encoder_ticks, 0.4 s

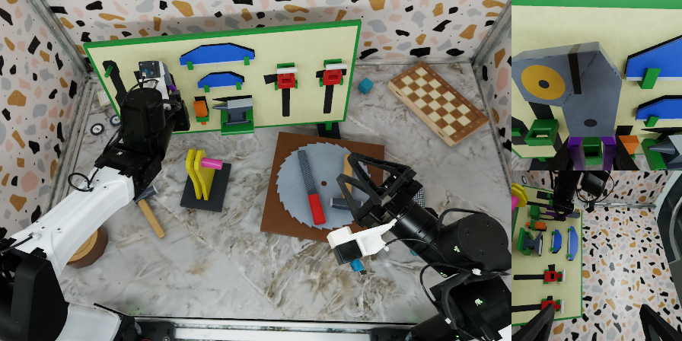R joints 25 37 32 10 -21 -89, 234 -127 344, 68 73 9, -7 -5 100, 83. L joints -17 90 61 5 -18 -9, 471 216 230, 92 4 -38, 5 -100 2, 33. Camera -13 -21 860, 44 7 -90, 3 -100 -6
2332,2472,2413,2167,1804,1036,83,1854,3071,2743,2104,1846,1950,33

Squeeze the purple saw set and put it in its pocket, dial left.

2338,2471,2414,2170,1815,1035,84,1859,3075,2727,2120,1829,1954,0
